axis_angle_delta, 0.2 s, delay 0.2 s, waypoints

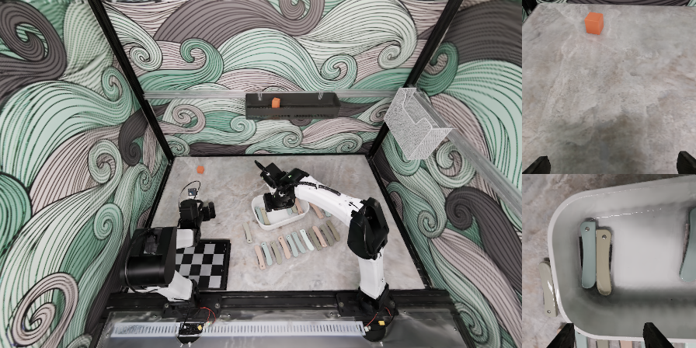R 329 11 126, 20 20 -96, 27 -95 -14, 51. L 379 332 63, 85 9 -52, 11 -99 1, 93. Camera -125 58 876, 64 0 -76, -1 -100 -1

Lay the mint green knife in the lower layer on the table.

right position: 1.4 -2.9 -2.3; rotation: -0.95 -0.16 -0.27 9.6; gripper: 3.5
left rotation: 0.93 -0.03 -0.36 0.1
